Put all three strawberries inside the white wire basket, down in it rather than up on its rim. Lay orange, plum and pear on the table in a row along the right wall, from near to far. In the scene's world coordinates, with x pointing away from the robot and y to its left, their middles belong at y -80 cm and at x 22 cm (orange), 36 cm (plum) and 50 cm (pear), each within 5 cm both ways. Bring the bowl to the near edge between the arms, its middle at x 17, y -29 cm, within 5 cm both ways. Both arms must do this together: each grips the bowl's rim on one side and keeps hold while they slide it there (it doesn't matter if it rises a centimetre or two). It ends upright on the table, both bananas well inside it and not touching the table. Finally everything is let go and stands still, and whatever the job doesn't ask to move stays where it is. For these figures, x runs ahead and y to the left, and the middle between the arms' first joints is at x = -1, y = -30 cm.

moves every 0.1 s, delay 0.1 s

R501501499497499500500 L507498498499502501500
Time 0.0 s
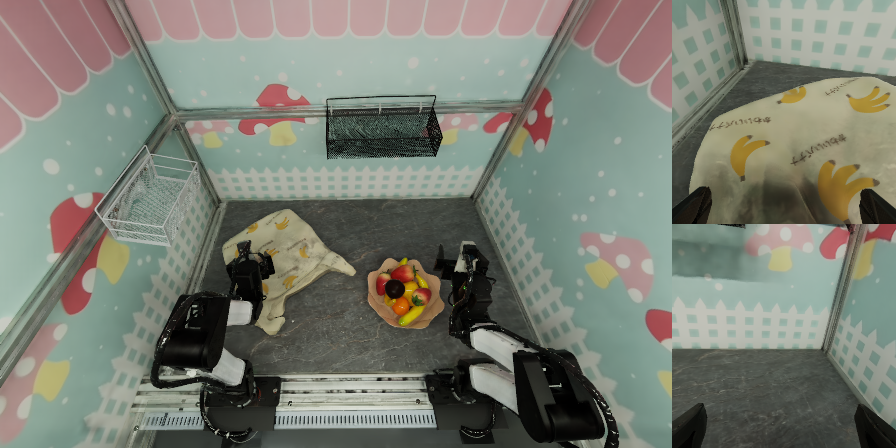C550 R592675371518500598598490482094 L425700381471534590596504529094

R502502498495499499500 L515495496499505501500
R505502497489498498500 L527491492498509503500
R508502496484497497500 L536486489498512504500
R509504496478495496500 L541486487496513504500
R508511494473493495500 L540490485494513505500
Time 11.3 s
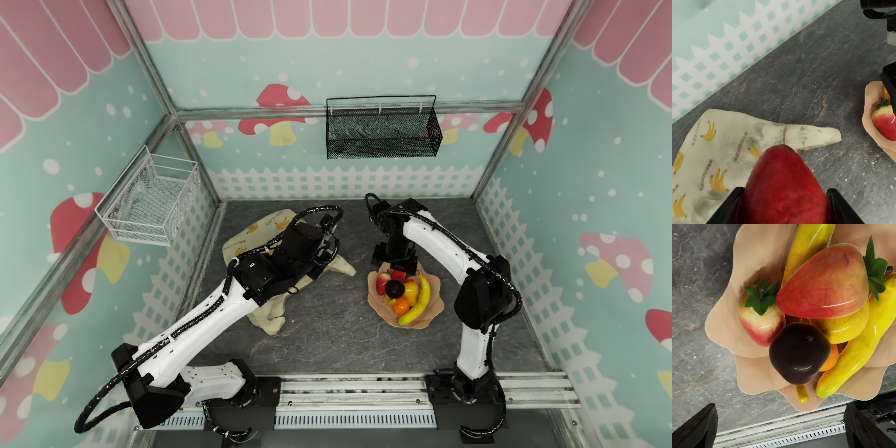C550 R541688355502599490594495467080 L486650356525562574580529448050

R505502494497500495500 L451467502504485496500
R504502495497500496500 L450468501504485497500
R503502496498500497500 L451468501504484497500
R502501498 L452469500504485497500
L452470499504485497500
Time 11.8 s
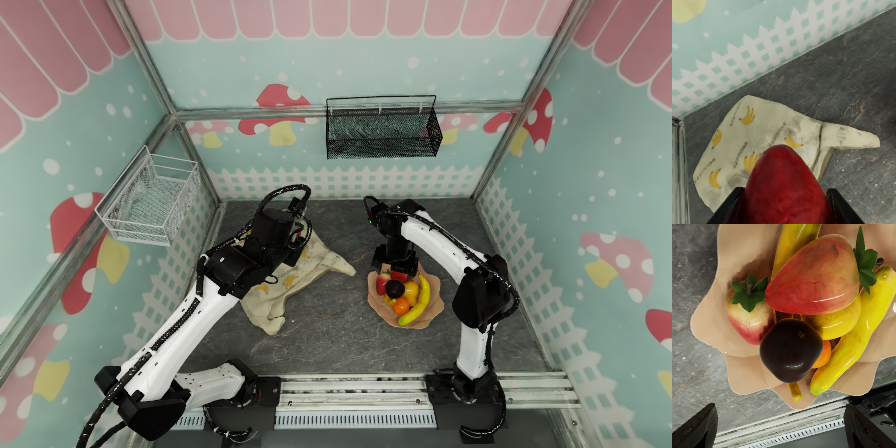C550 R542688353506599487594490466080 L469641360513560579589528465050

L451470499504485497500
L453470498504485497500
L455470498504486497500
L457472498504486497500
L459475499503487498500
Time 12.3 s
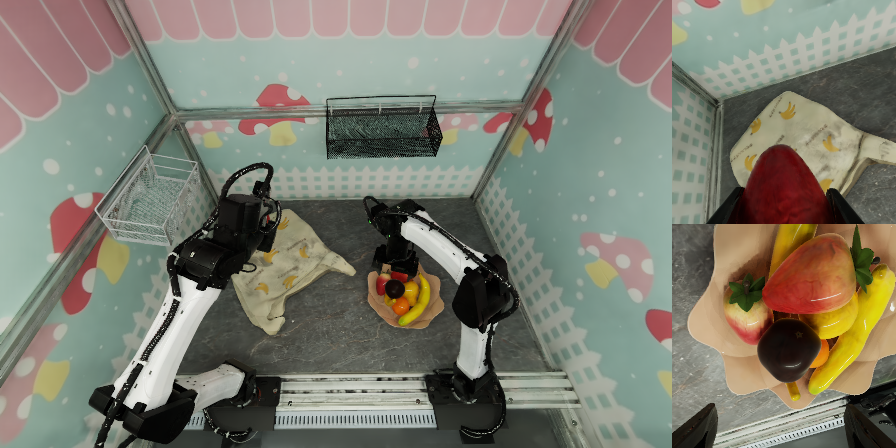C550 R543688353507599487594489466080 L450632364496556582595527486050

L460477500502487498500
L460477500502487499500
L460477500503487499500
L461476499503487499500
L464478499503488499500
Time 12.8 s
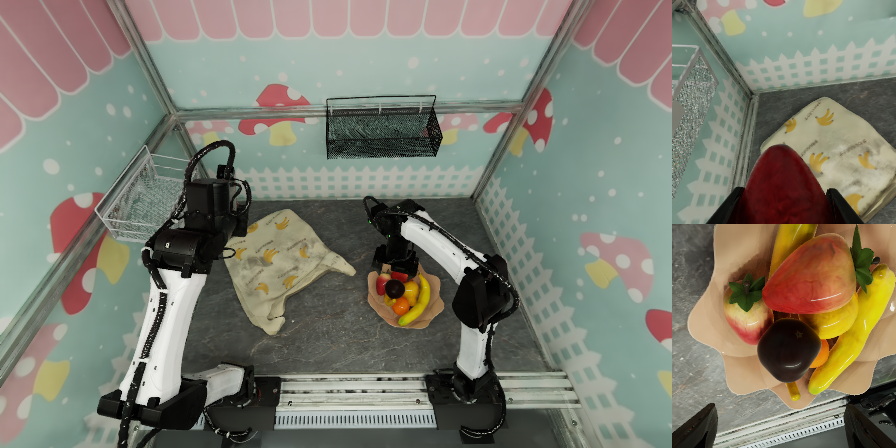C550 R543688353507599487594489466080 L432624367480554582597525507050

L469479499502489499500
L475483497502491499500
L485487495501495499500
L487489494502496499500
L488489494502496499500
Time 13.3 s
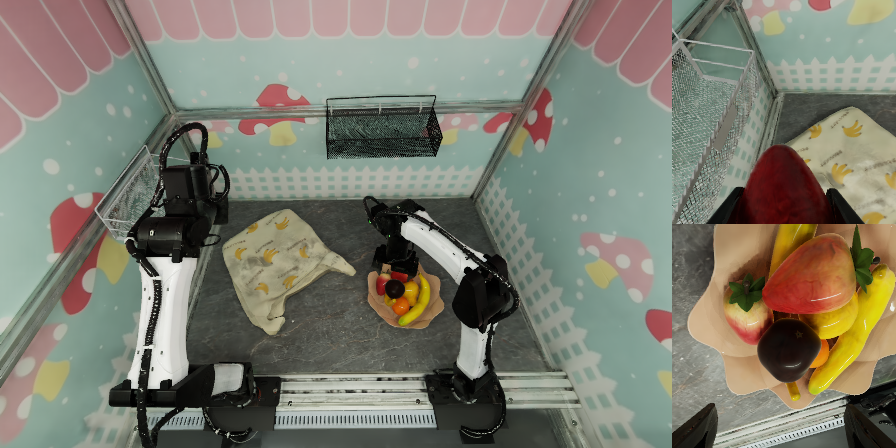C550 R543688353507599487594489466080 L421619369470554579595524520050

L488488495502496499500
L490488495502496499500
L491489495502496499500
L492489494502496499500
L491489494502496499500
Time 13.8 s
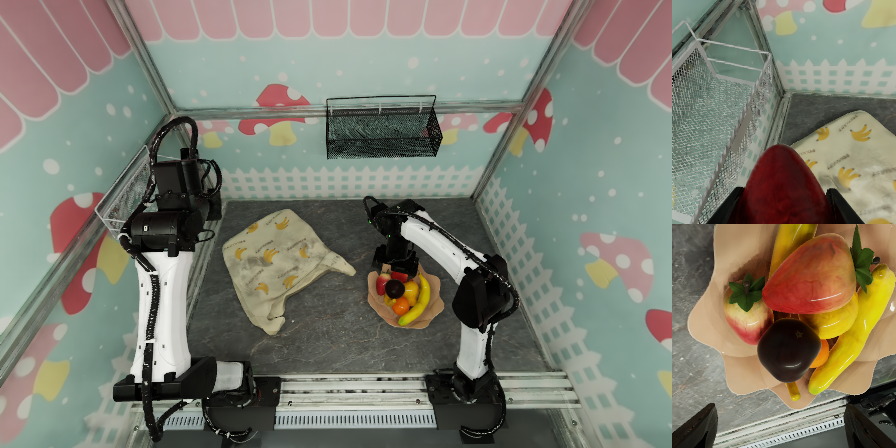C550 R543688353507599487594489466080 L417617369466554577594524524050

L491489494503496499500
L493491494503497499500
L496492494502498499500
L499492494503499499500
L500492494
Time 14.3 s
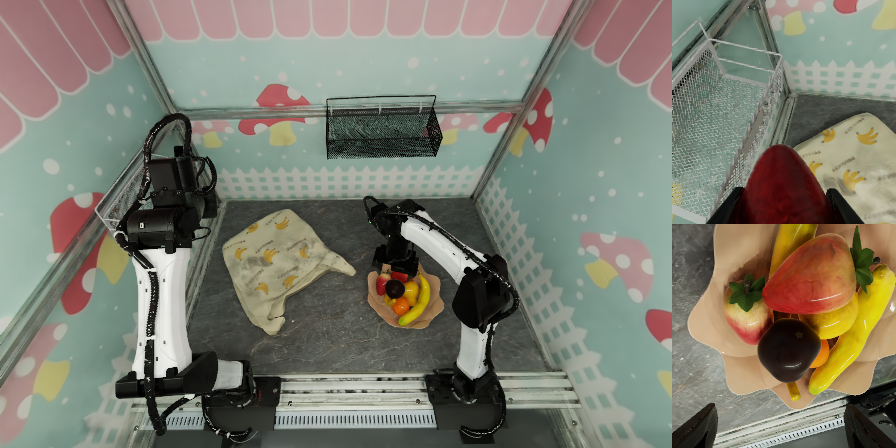C550 R543688353507599487594489466080 L414616370464554576593524527050

L500492494
L500492494
L500493494
L500493494
L500493494
L500494495
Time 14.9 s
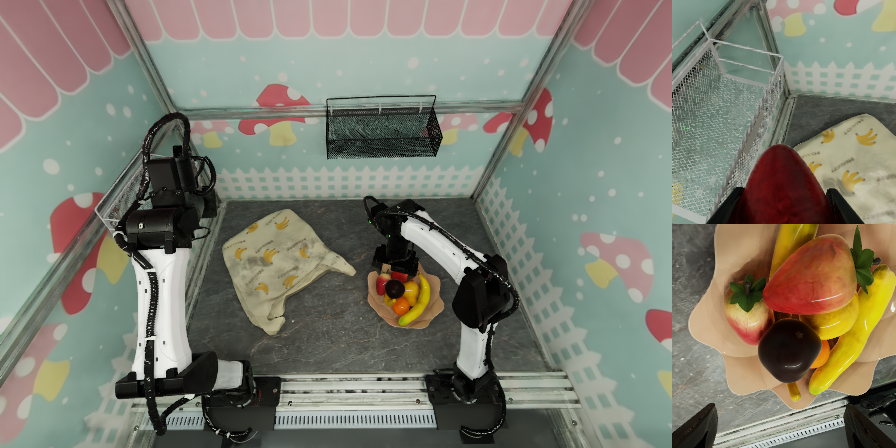C550 R542688353506599487594490466080 L414616369464553577593523528050

L500497497
hold
hold
L500502501
L500502501
L500502501
L500502501
L500502501
L500502501
L500502501
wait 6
R501504499500501502500 L494501506500501501500
R502507499499502504500 L488501511500502501500
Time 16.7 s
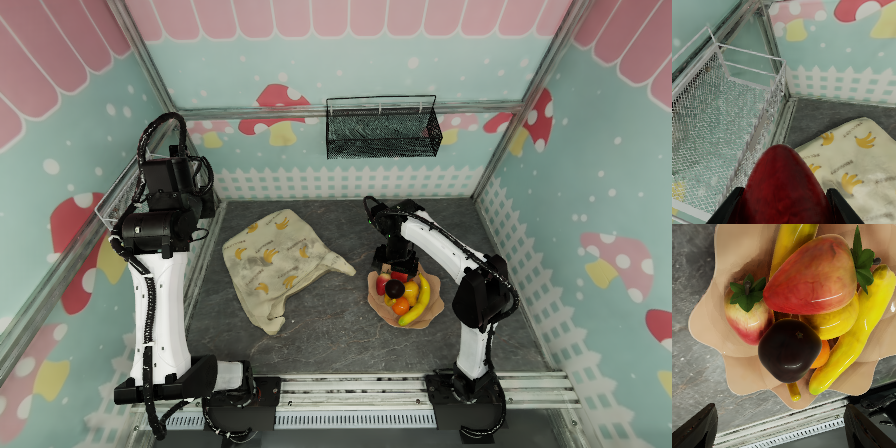C550 R542688353506599487594490466080 L414614368464551578593522528050

R505519496498504508500 L479500521502505503500
R507526496499506512500 L474498531503508504500
R509528497500508515500 L473495537505510505500
R503524503504506514500 L474492540506512506500
R496521507506503512500 L475488540508514507500
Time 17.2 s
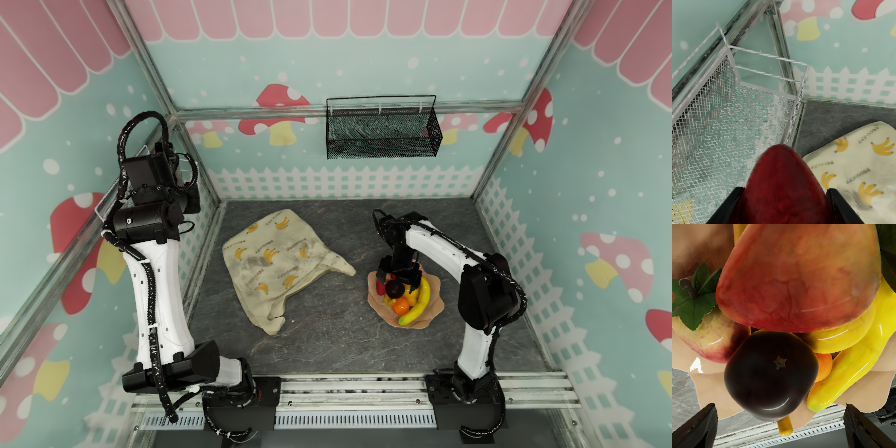C550 R546701349499598479592492460080 L402617374464552577593524527050

R493520508507501509500 L476483538510514507500
R494512508506500507500 L475479537511514508500
R496504508506500505500 L476478538511514508500
R497498508505500504500 L476479538510514508500
R499497506504500503495 L476485537508513507500
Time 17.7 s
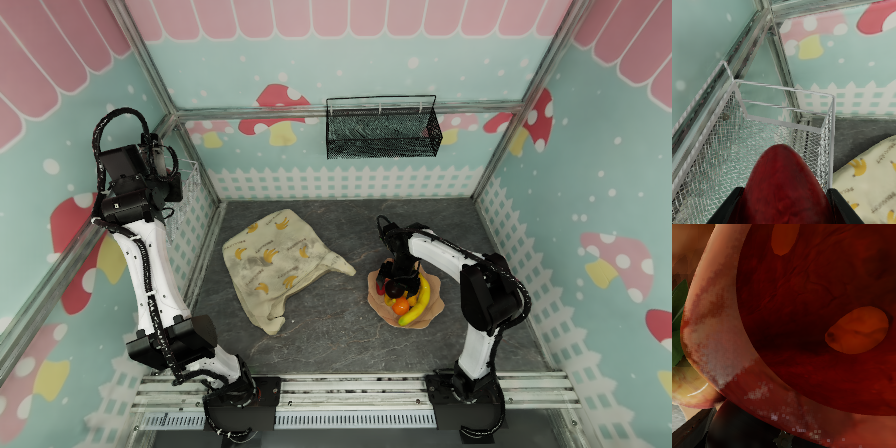C550 R545709349492598481591499459080 L389617387471546584595526519050

R500497504503500502495 L476491535506513506500
R501497502502500502493 L481505530501511503500
R502497501502500501493 L486518525496510500500
R502497501502500501493 L492525520493508498500
R503495500501500501493 L497533513489507495500
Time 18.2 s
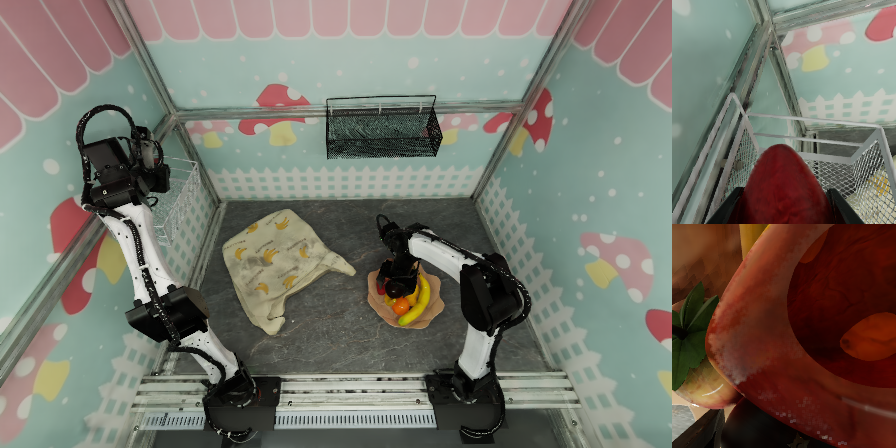C550 R544709350490598483591502459069 L378620399478546586596528510050

R503493501501500501493 L500539508486505494500
R502492501502500501493 L502537504486504494500
R502477501502499501493 L503528502489503495500
R503462502502499501493 L503518501493502497500
R503452502502498501493 L503510500495502498500
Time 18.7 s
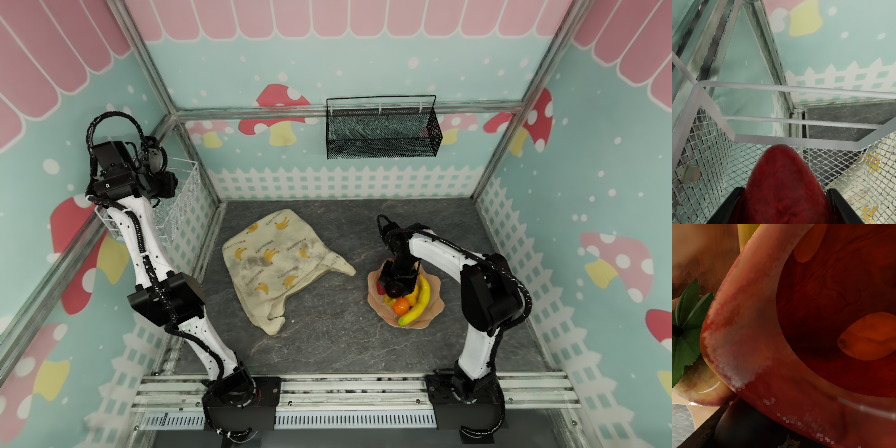C550 R544708350490598482591502459061 L377633402485560579598522503050

R506447503503494501495 L503504501498502500516
R510448498502490500495 L502503502499502500516
R525461499501490499506 L502503502499502500511
R538473502501491498500 L502502502
R546482504501492497500 L502501502
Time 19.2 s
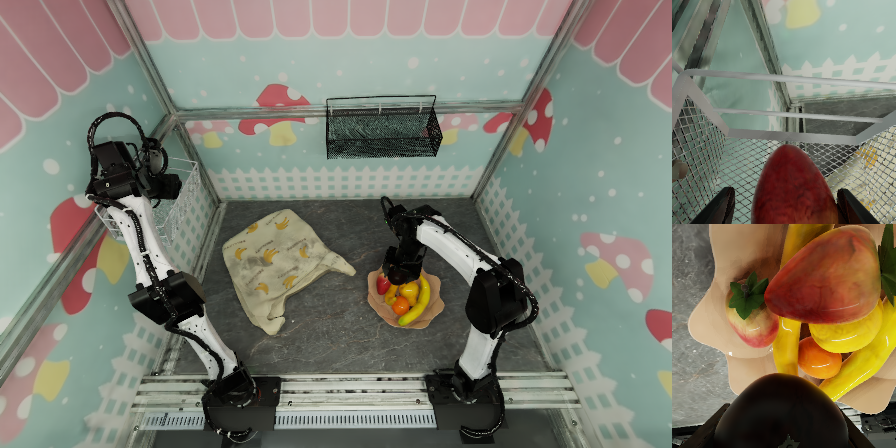C550 R546692354489598486594506466060 L377634401486562577598520502064

R548489507502492498500 L502489502504502503500
R545492509503492498500 L503478502509502505500
R545494510504493499500 L503469501512502507500
R545496509504494499500 L509453498517502509500
R545498508503494499500 L514438496522503511500
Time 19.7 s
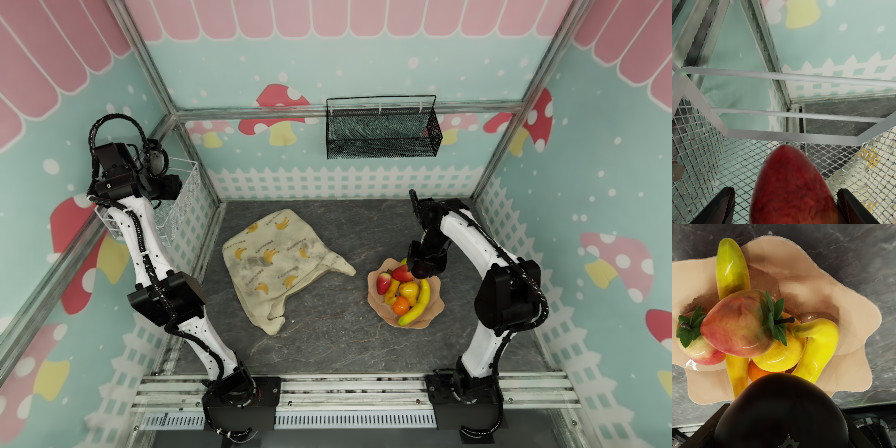C550 R565691358490599486595505470060 L377634402485560579598521502064

R545499508503494498500 L527442493520505509500
R544500510503493498500 L537452492517507506500
R544502511503493498500 L545464494513509504500
R544503513503493498500 L549478495508511501500
R544505515503494498500 L549486494505511500500
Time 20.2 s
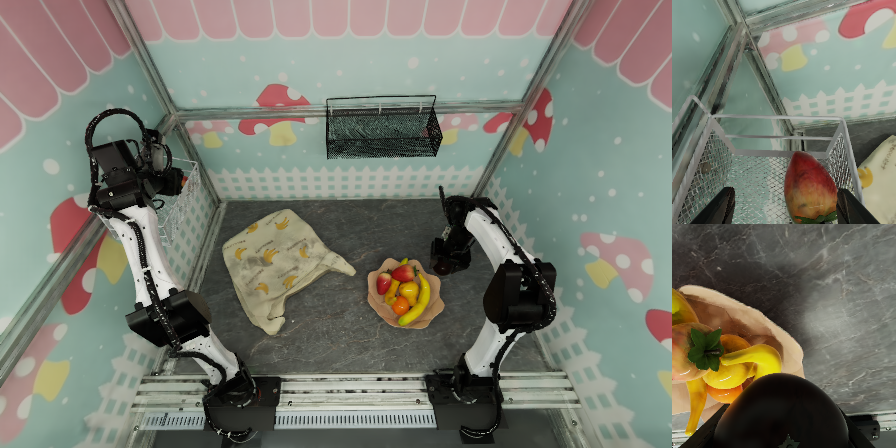C550 R583691361491599489596505472060 L387620398486545588596528501064

R544505517503494498500 L548491492503511498500
R544505518504494499500 L550495491503511498500
R545504518504494499500 L550496490503511498500
R545504518503494498500 L550498489502511498500
R545506518503494498500 L549498491502511498500
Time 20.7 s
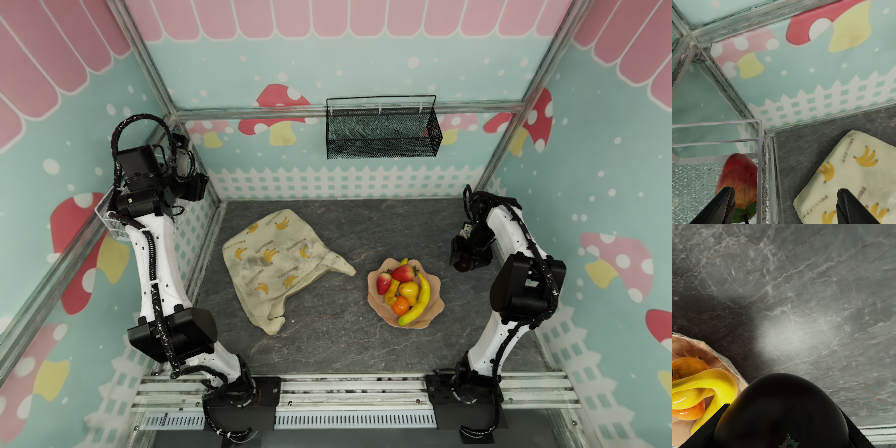C550 R600693365492599491597505475060 L405622395498547588596526488064

R545507517503494498500 L547501491502511498500
R544508516502494498500 L547504491502511498500
R544511516502492498500 L546505491502511498500
R542515516502491498500 L546504491502511498500
R541518514502490499500 L545504492503511498500
